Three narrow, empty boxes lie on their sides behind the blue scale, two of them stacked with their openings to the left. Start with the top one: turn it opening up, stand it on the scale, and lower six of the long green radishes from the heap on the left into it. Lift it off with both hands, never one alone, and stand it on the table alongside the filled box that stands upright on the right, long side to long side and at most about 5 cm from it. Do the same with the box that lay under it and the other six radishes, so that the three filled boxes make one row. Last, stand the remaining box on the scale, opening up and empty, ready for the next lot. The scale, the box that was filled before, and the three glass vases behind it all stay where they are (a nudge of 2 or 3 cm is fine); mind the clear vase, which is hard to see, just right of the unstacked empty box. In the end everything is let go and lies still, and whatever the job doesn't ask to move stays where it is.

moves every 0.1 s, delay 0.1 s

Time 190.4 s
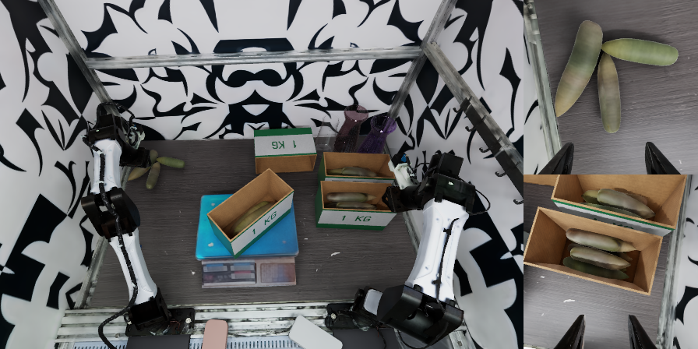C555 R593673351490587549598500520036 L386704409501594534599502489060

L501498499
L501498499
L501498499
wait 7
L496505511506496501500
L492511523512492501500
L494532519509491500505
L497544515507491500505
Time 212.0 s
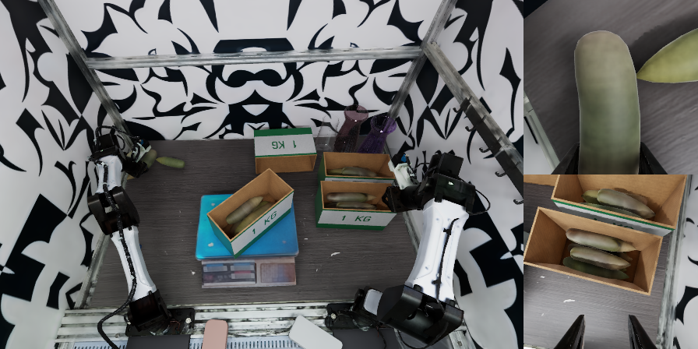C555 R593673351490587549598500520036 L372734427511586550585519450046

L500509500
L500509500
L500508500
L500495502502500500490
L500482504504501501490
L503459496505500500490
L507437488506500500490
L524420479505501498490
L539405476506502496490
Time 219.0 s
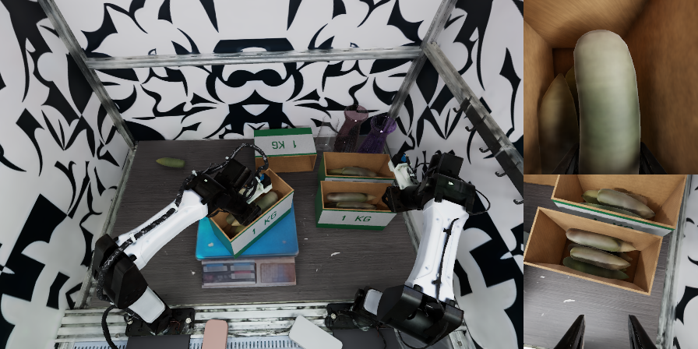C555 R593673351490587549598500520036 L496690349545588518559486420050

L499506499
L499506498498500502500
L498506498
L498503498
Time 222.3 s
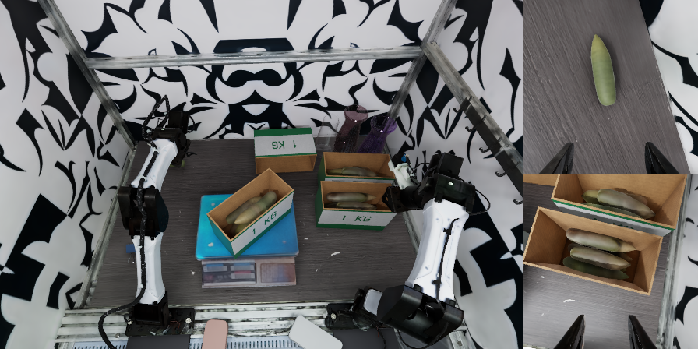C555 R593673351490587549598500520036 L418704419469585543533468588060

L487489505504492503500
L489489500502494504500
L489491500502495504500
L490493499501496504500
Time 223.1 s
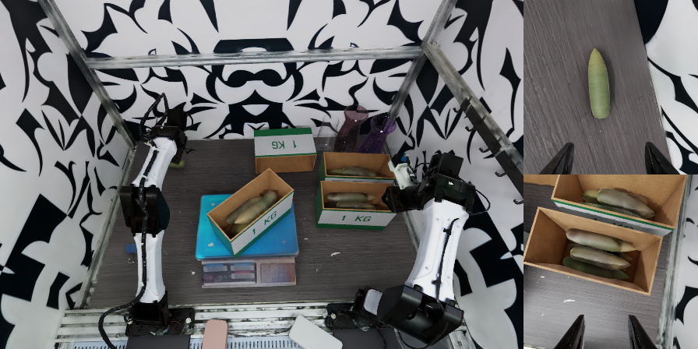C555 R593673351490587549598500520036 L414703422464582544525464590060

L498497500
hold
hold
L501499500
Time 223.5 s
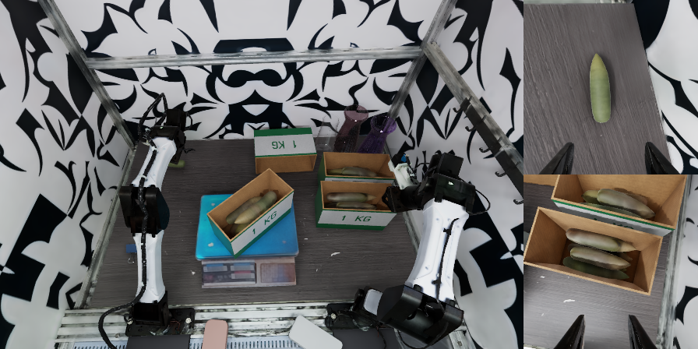C555 R593673351490587549598500520036 L413702422462582543525464590060

L501499500
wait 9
L501497500
L501497501
L501497500
L502509504499498496500
L503521507499497492500
L499538512498496492505
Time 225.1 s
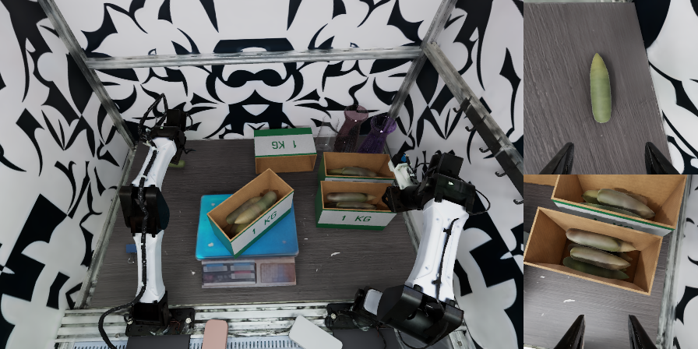C555 R593673351490587549598500520036 L413702422462582544524463590060

L493558516495496492505
L489565518494497495500
L488560518496498496500
L489548516498499497500
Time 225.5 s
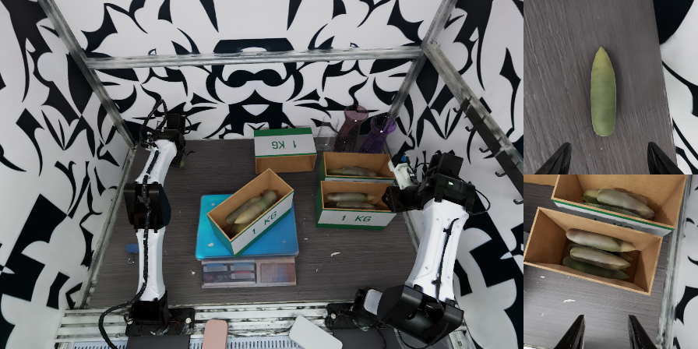C555 R593673351490587549598500520036 L411713425465585540519465592064

L491537517
L493532516500500498500
L494530513
L497524509
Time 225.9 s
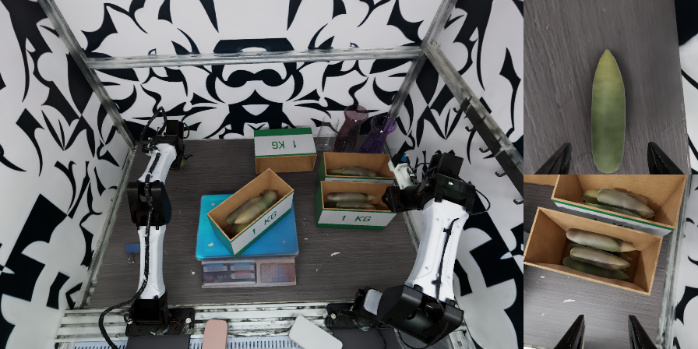C555 R593673351490587549598500520036 L407725428465586538516466592064

L499518505
L501513503
L501511503
L501512502
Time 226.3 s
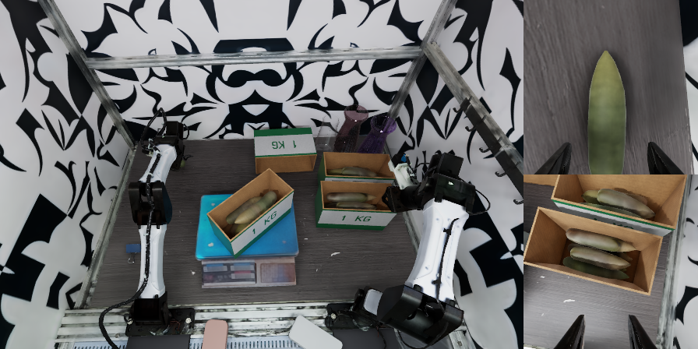C555 R593673351490587549598500520036 L406728430466586538516465592064

L501512502
L501512501
L500510500
L500505499
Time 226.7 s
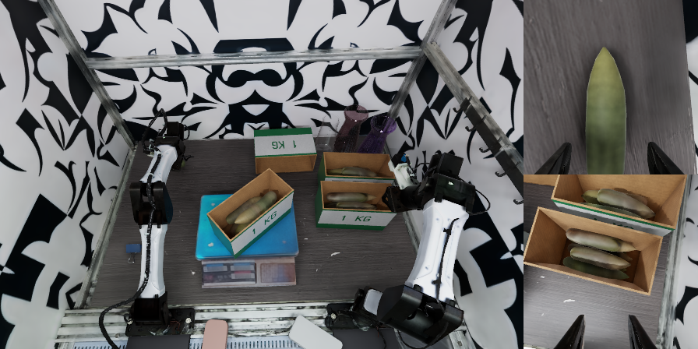C555 R593673351490587549598500520036 L406730431467586538517466593064

hold
hold
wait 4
L498504502500500500493
L497509504500500500493
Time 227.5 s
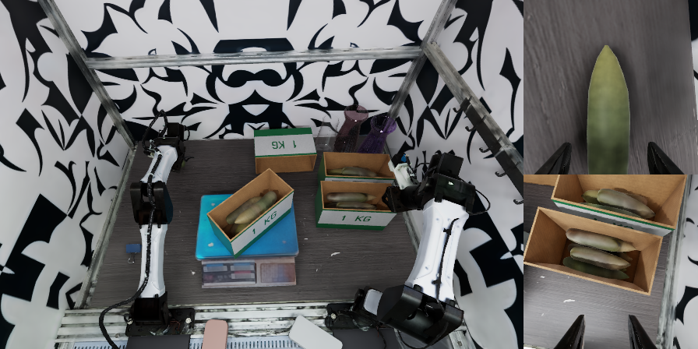C555 R593673351490587549598500520036 L406731431467587538517466593063

L495514505500500500490
L495518504499499500494
L496514503
L498507503
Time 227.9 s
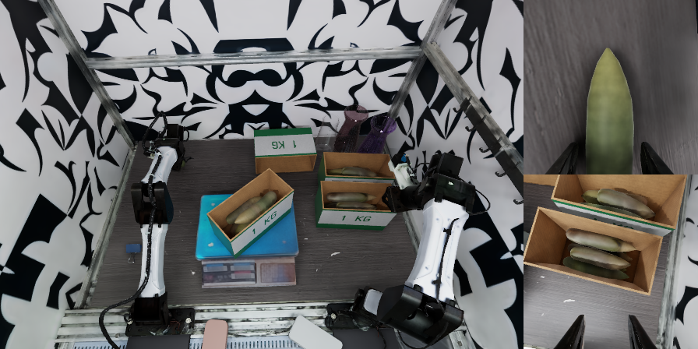C555 R593673351490587549598500520036 L405734432467587537517467593052

L500503500500500500460
L500504500500500500460
L500504500500500500464
L500504500500500500464
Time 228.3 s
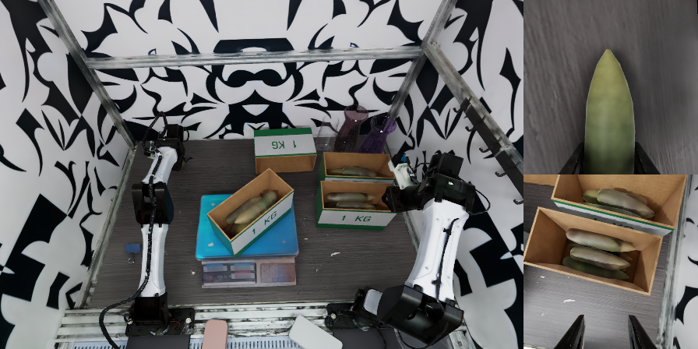C555 R593673351490587549598500520036 L405734432467587537516466593038

L500503500500500500464
L499503500
L500503500
L500503500
L500503500
L499490502502500501490
L499477505505501502490
L505455499504507504490
L510433492504513505490
L523415483502524508490
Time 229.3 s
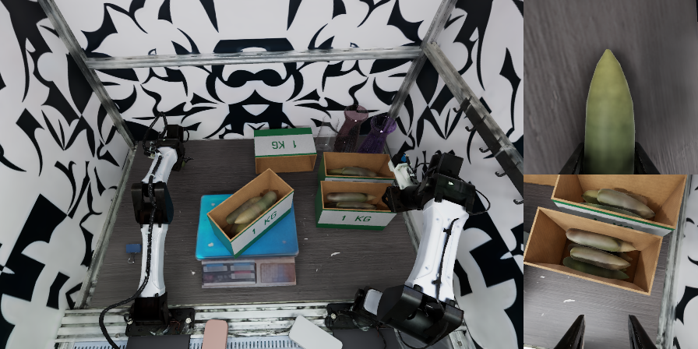C555 R593673351490587549598500520036 L405734431467587537519468593038

L534400478502532510490
L545402470501540511490
L552416462498544512490
L552432454496546513490
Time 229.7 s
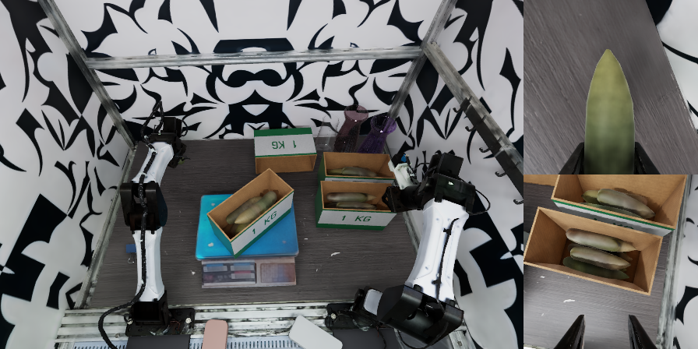C555 R593673351490587549598500520036 L410716425470586542542472586038

L548441454495547513490
L546443454496547513490
L545440454498547513490
L545440452499547513490
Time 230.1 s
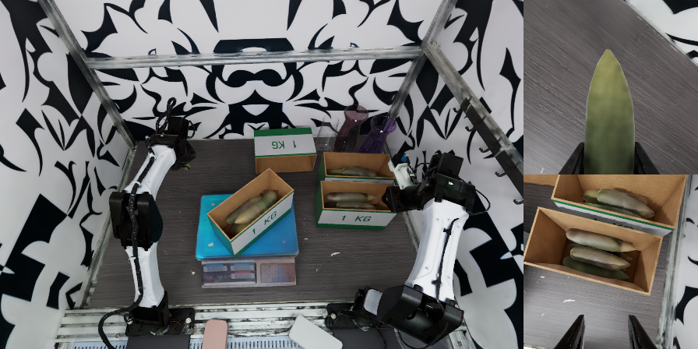C555 R593673351490587549598500520036 L427700410482587546582487556038

L545441449499547513490
L544443449499547513490
L543447448499547513490
L541449446499547513490
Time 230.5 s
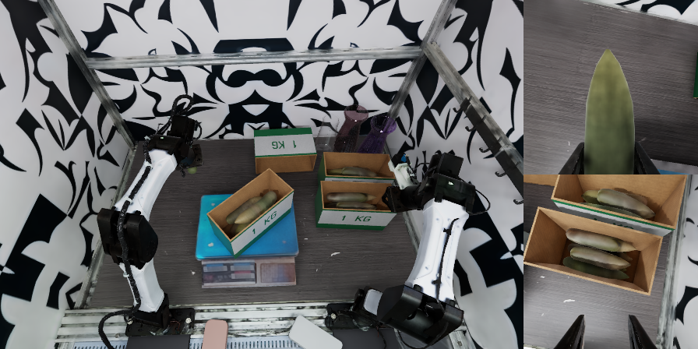C555 R593673351490587549598500520036 L441686397494587549599498514038

L540449446500547513490
L538446447502546512490
L537441449504545510490
L539438453508537508490
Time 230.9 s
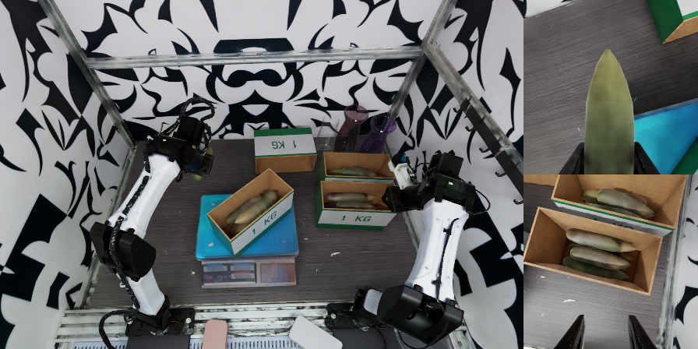C555 R593673351490587549598500520036 L454676384505589546594511469038

L542437456511530505490
L549456447508522503490
L553475439505515502490
L547491437502509502490
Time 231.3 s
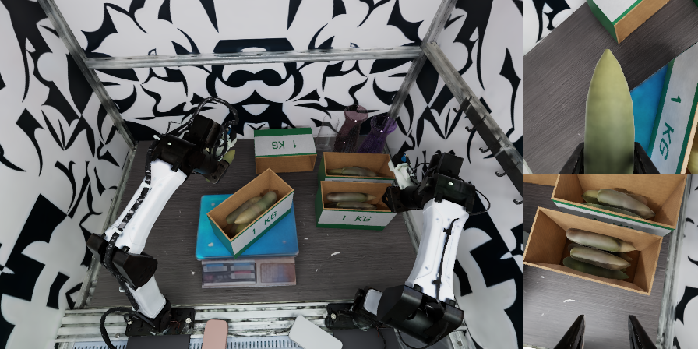C555 R593673351490587549598500520036 L468665374515587547580518443038

L539501442501505501490
L523500460501501501490
L513495474
L502487489504496498490
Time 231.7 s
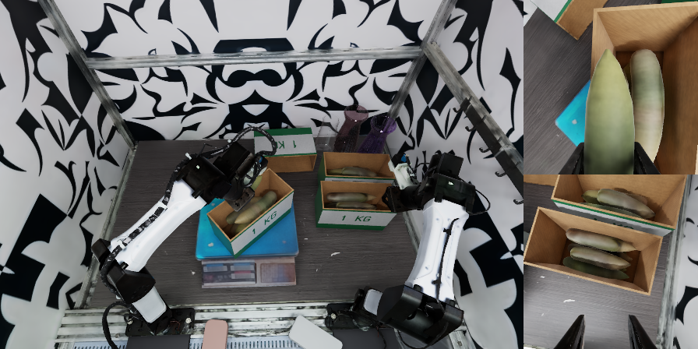C555 R593673351490587549598500520036 L487668354518589542568519429038

L496486494504496497490
L494486496504496497490
L495486496504497497490
L495484497504497497490
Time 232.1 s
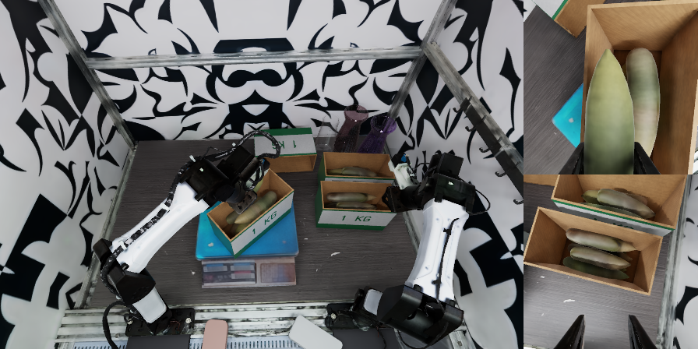C555 R593673351490587549598500520036 L487669353517589542569520431038

L496482497504498497490
L497484497504498497490
L498487497503499498490
L499491499
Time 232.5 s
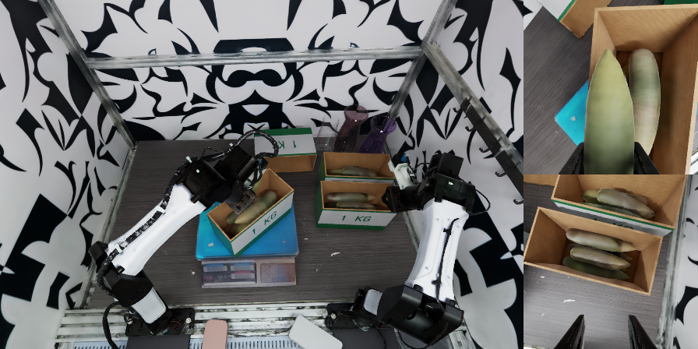C555 R593673351490587549598500520036 L487667353517588544571520432038

L500495500
hold
hold
L500502500
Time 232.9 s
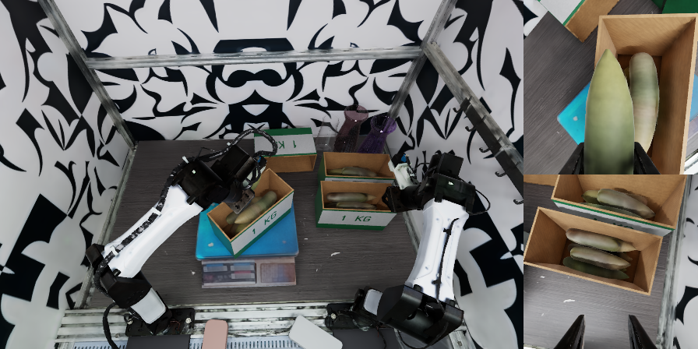C555 R593673351490587549598500520036 L486665352518587546572521433038

L500502500
L501502500
L501502501
L501502501
L501502500
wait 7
L507507506503500496490
L513512512506500493490
L511531509504500495490
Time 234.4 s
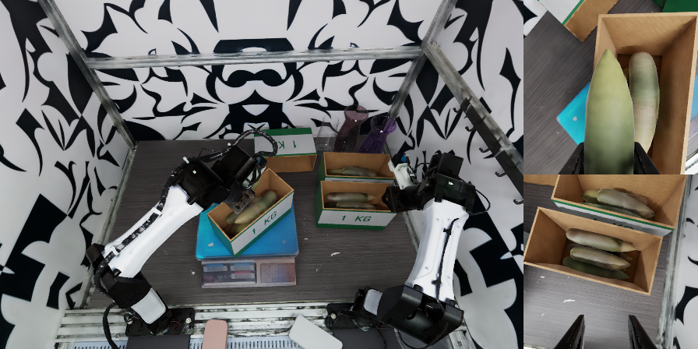C555 R593673351490587549598500520036 L487667353518587546572521433038

L507539505503500496490
L503537501503500496490
L502531500503500496490
L503520501503500496490
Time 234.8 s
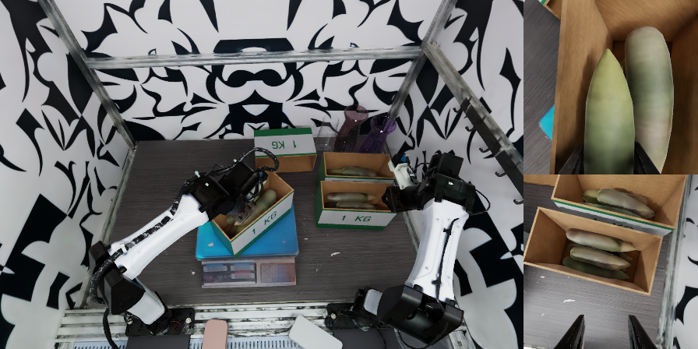C555 R593673351490587549598500520036 L486681352516588545571521433038

L503522501500500498490
L503522501
L504522500497500501490
L504522499496501501490
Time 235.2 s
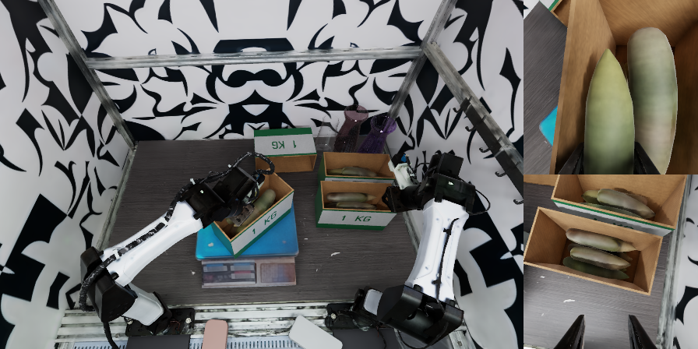C555 R593673351490587549598500520036 L486682353519585550572522435038

L504522498496501501490
L505522497495501501490
L505521496495501501490
L505521496494502501490
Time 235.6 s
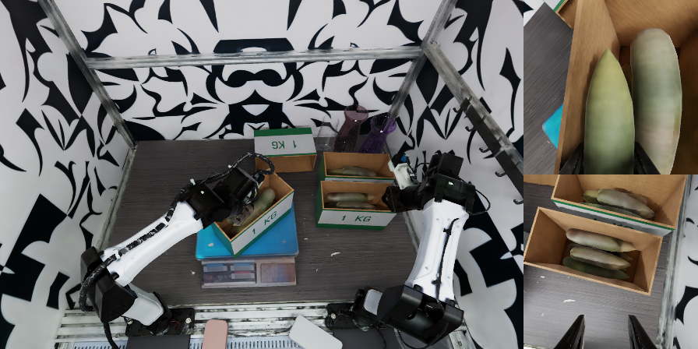C555 R593673351490587549598500520036 L485682354517584551573524436038

L505521496494502501490
R491500502499498501500 L505521496494502501514
R481499505498497501500 L505521495494502501511
R457496513497490500500 L505521495494502501510
R439493519497485499500 L504522496494502502500
